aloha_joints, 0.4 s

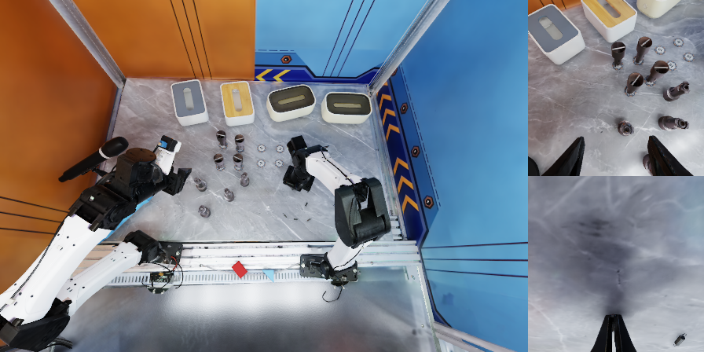R joints 24 110 68 -53 -5 42, 283 -172 13, -9 4 -99, -33 -94 -1, 5. L joints -24 50 51 -46 -3 -3, 242 205 214, 66 -24 -71, -34 -94 0, 59. Camera 15 -35 849, 34 -2 -94, 9 -99 5
[-0.421, 0.871, 0.883, -0.807, -0.049, -0.057, 0.64, 0.412, 1.919, 1.187, -0.921, -0.081, 0.739, 0.05]

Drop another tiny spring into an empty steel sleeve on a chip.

[-0.421, 0.871, 0.883, -0.807, -0.049, -0.057, 0.64, 0.426, 1.857, 1.164, -0.910, -0.077, 0.700, 0.00]
